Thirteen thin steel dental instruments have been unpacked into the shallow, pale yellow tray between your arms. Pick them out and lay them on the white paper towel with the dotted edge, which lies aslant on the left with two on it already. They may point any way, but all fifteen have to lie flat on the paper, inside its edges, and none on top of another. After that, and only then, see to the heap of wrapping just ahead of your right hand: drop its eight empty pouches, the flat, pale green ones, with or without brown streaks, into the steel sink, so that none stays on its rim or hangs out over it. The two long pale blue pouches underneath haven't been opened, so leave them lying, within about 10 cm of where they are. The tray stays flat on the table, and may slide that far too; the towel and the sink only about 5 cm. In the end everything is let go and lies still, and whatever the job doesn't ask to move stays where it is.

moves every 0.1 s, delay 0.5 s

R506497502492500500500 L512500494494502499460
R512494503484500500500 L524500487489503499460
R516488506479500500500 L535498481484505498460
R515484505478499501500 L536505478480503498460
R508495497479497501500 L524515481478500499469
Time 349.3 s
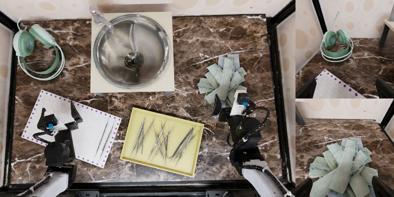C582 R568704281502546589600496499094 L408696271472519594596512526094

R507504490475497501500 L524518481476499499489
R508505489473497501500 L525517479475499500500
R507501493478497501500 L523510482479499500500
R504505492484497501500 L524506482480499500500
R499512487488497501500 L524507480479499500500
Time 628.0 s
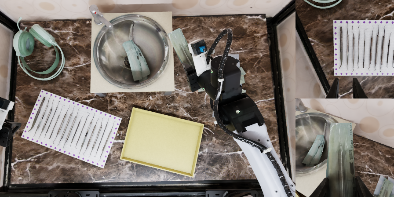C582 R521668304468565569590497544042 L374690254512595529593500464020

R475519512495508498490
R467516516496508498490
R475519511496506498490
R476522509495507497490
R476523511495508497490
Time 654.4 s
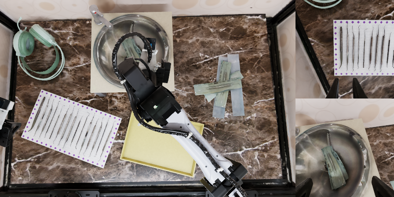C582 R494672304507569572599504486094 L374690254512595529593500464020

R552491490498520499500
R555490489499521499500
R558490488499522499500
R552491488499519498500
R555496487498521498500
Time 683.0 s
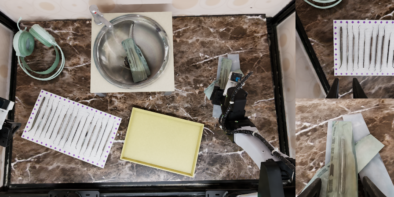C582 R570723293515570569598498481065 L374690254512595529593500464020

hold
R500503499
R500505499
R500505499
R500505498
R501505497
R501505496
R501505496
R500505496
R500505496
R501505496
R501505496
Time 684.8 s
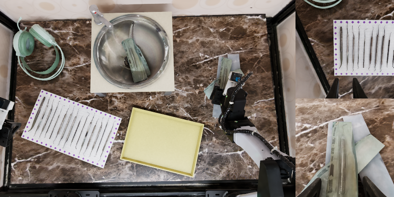C582 R570723294515569571598498481065 L374690254512595529593500464020

R501502496498501499480
R502502496498501499487
R502502496498501499487
R502502496498501499487
R502502496
R502502496
R502492499
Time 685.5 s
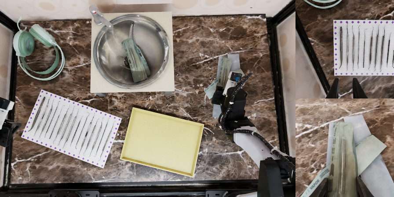C582 R570723294514569571598499481043 L374690254512595529593500464020

R502482501
R503464504
R502448507
R501435511503500500490
R500424516508500501490
R500434519511500501490
R499450518511500501490
R499464517511500501490
R499466518512500501490
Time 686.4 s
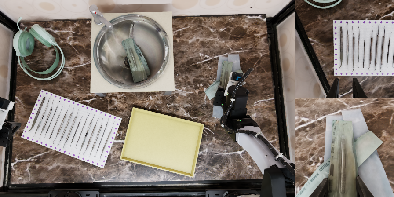C582 R570719290516577562598495481042 L374690254512595529593500464020

R499463522514500501490
R499462523515500501490
R499463523515500501490
R499467520513500501490
R499478515509500501490
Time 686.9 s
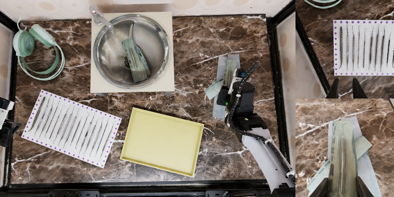C582 R571711289516579559598494481042 L374690254512595529593500464020

R500490508505500501490
R500499503
R500502500
R499503499
R499504498
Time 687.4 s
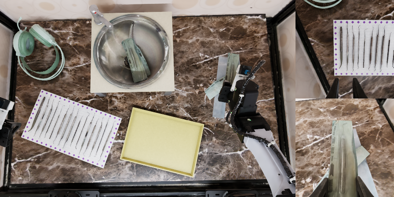C582 R570703294515572568598497480042 L374690254512595529593500464020

R499504498
R499504498
R499504498
R499504498
R499504498
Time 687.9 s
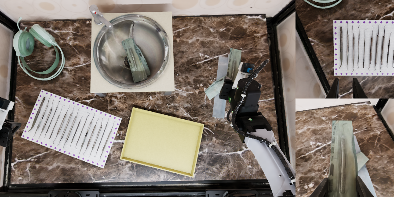C582 R571702296515570570598498480042 L374690254512595529593500464020

R499504498
R492494500499498500490
R486484501499497500490
R476465504499494500490
R466446509500492500490
R457436510501490500490
R454437506500490500490
R449452502497491499490
R446464500495491498490
R448481501494493498490
R454499502493495498490
R460510502492497497490
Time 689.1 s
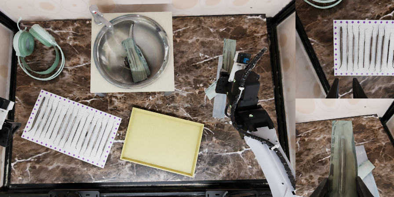C582 R559683302508568573599499490042 L374690254512595529593500464020

R475512500493499497490
R472506502495499498490
R468504504497499498490
R458503507498498499490
R468507504497498499490
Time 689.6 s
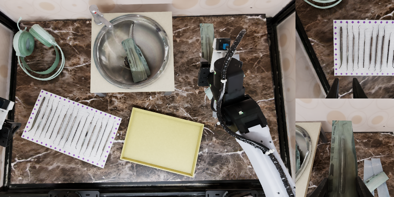C582 R538670305498568573600499503042 L374690254512595529593500464020

R469509503497498498490
R469507505497499498490
R459505507498497499490
R466506503498498499490
R468509502497498498490
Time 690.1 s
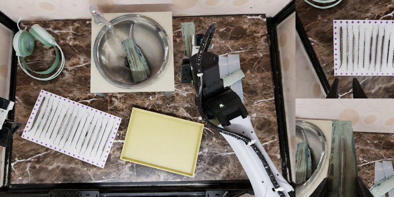C582 R523670307494569572600499510042 L374690254512595529593500464020

R467508504497498498490
R459506507498497498490
R468509502498498498490
R468512500498498497490
R468511502500498498490
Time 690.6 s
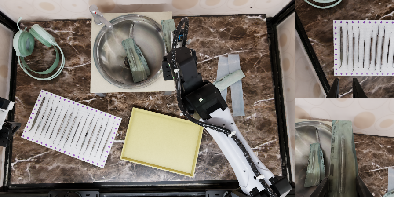C582 R511670310490570571599499515042 L374690254512595529593500464020

R460508507502498499490
R469510503
R469515501502498498490
R473517501503498499490
R472515505505498500490
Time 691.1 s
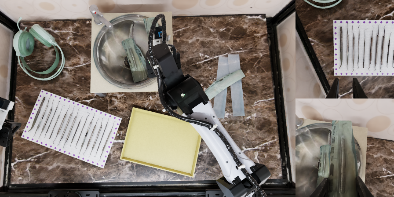C582 R497670314485568572598499521042 L374690254512595529593500464020

R471513506506498501490
R475511506506498500490
R481510505505499500490
R486509505504500500490
R490511504503501499490
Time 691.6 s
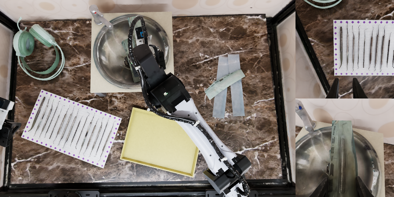C582 R486673315481566573597499526042 L374690254512595529593500464020

R491516503
R491520502
R491522501
R491524500
R492522499
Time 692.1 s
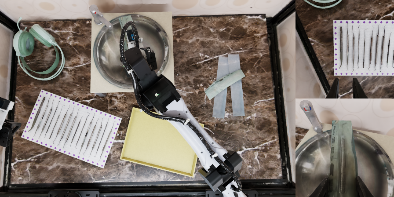C582 R480675316479562575596500527042 L374690254512595529593500464020

R493519499
R494517499
R495516499
R495515499
R495516499
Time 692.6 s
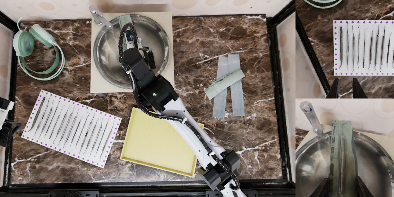C582 R479677317479561576596499527042 L374690254512595529593500464020

R496515498
R497510499
R500503500
R501498501
R501496501
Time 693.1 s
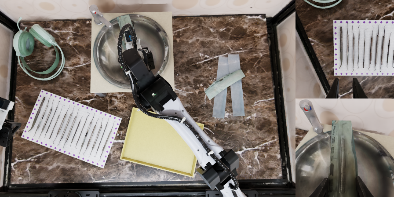C582 R478679317480561576596499527042 L374690254512595529593500464020

R501496501
R501496501
R501497500
R501496500
R500497500
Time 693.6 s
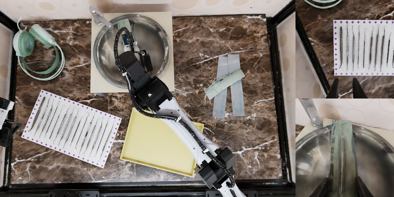C582 R477682317481563576596497527042 L374690254512595529593500464020

R501497500
R501497500
R501497500500499501540
R500497500500499501540
R500497500500499501540
R500497500500499501514
R500497500500499501507
R500497499
R500497499
R500495499
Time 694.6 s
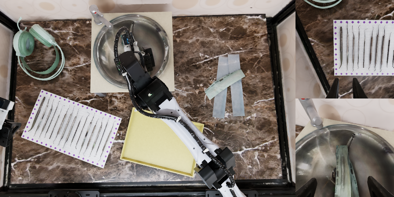C582 R477682317481562576596497527087 L374690254512595529593500464020

R500493500
R500493500
R508482492501506500500
R516471483501511501500
R530466479500516500500
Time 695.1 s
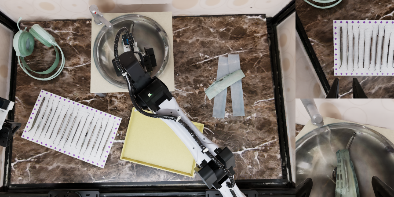C582 R477683316480563575596497528094 L374690254512595529593500464020

R536466476499519501500
R539473476499520500500
R532489482498517499500
R536502484496517498500
R540507486496517497500
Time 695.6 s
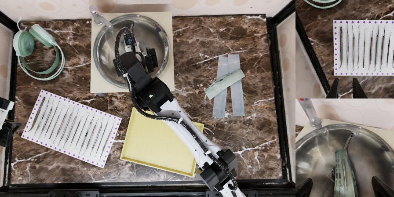C582 R480678314484562577597498522094 L374690254512595529593500464020

R547508485496519497500
R540501490498516498500
R543499494499518499500
R549502496499519499500
R555508494497521498500
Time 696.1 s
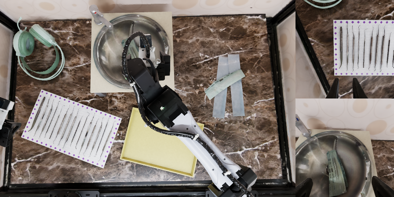C582 R492669307497562578600500505094 L374690254512595529593500464020

R546508495497517498500
R545507495498517498500
R547508493498518498500
R553509491498520497500
R544507493498517497500
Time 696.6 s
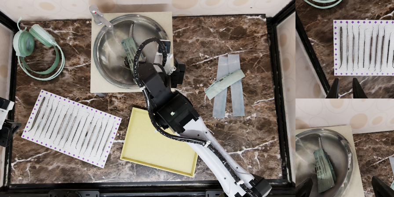C582 R506668303510564577599500487094 L374690254512595529593500464020

R544509492498517497500
R545513491498518497500
R551519489497520497500
R544515491498517497500
R542519491498517497500
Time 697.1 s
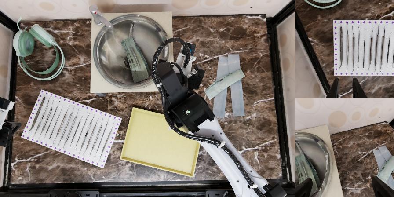C582 R521669302523565573595501470094 L374690254512595529593500464020

R540522489498517497500
R543528489498519497500
R536522491499517497500
R533524492500517497500
R531528491500518497500
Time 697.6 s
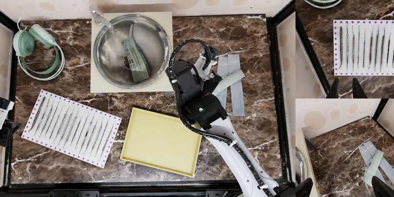C582 R535673300535566567589501454094 L374690254512595529593500464020

R534537489499520497500
R530531491499517497500
R529536491499517496500
R527541491498517495500
R527546490496517495500
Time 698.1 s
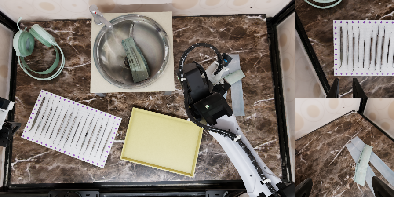C582 R545682296545568559580500439094 L374690254512595529593500464020

R527546491495517494500
R522536491495513494500
R520531490496511493500
R518528489496510493500
R519529490495510493500
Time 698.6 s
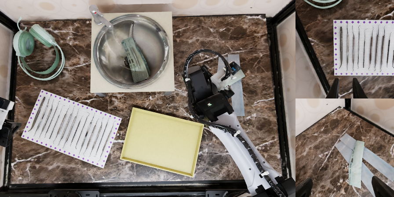C582 R553691294552568551568503426094 L374690254512595529593500464020

R518529491494509493500
R518528490494508492500
R517527489494507492500
R516526489494507492500
R517526489493507492500
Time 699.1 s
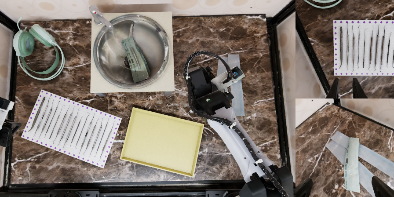C582 R557697293556569546559505420094 L374690254512595529593500464020

R516525490493506492500
R515522490493505492500
R513519490493504492500
R512518490493504492500
R512519490493504492500
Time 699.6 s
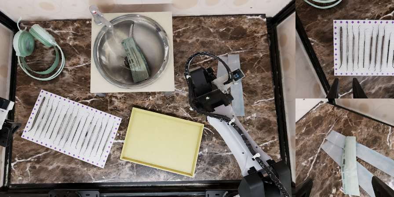C582 R559701292558569543555505417094 L374690254512595529593500464020

R510516491494503493500
R508509493496502495500
R505501495498501497500
R503499498
hold
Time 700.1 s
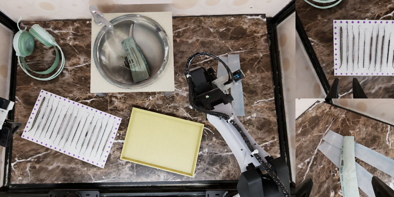C582 R560704292561569540553503415094 L374690254512595529593500464020

hold
hold
hold
R509507508501500499473
R520513515501500498473
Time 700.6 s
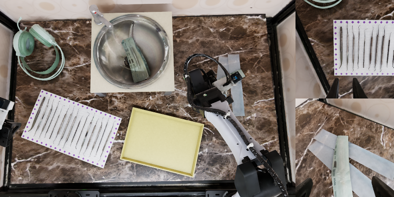C582 R563706290565567536551497414094 L374690254512595529593500464020

R524520518502499497485
R520522518502498497500
R509521515502497498500
R501518514503497499500
R497517511503497500500
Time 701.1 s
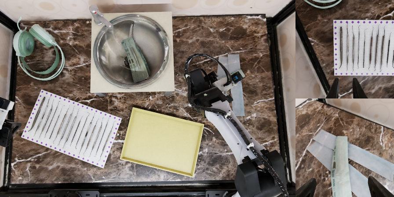C582 R565707291566567535550497413068 L374690254512595529593500464020

R497515508502497500500
R496512506502498500500
R496510506
R496509505
R497508504
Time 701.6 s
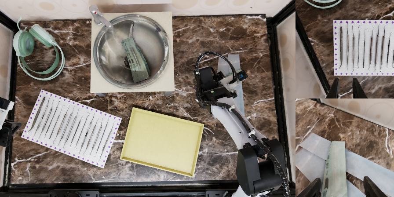C582 R572716294568565535549495413067 L374690254512595529593500464020

R497509504
R497509504
R497510504
R497507503
R497504503
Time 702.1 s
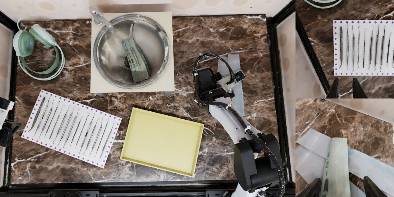C582 R572721294568565535549496413067 L374690254512595529593500464020

R497502503
R497502503
R497502503
R498502502
R498502501
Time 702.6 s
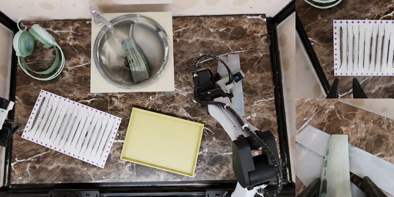C582 R572723295568564536549496413067 L374690254512595529593500464020

R499502500
hold
hold
hold
hold
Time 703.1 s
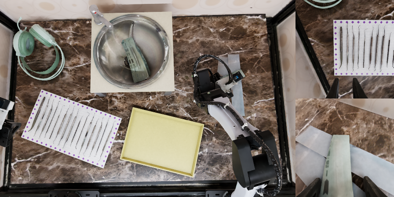C582 R572723295567564537550497413067 L374690254512595529593500464020

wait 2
R500501499499499500461
R500501500499499500461
R500501499499500500480
R499501499499500501485
R499501499499500501485
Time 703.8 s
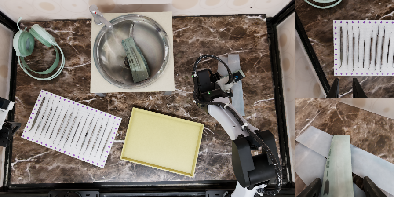C582 R572723295567564537550497414067 L374690254512595529593500464020

R499501500500500501485
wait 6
R501491502
R503481503
R504463504
R505446505
R505433506
R503423508505500500490
R502437507506500500490
